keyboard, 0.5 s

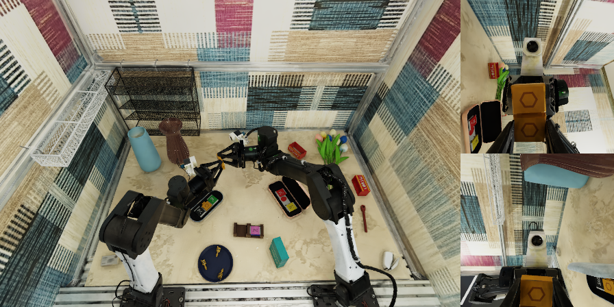R -39 687 544, -99 7 -8, 7 100 5, 32. L -44 688 503, 71 -8 70, -8 -100 -4, 31. Camera 875, -1 77 63, 100 1 0

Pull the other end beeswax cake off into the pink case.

R> d2 f1 w5 e1 x32 L> d5 s5 e1 x31
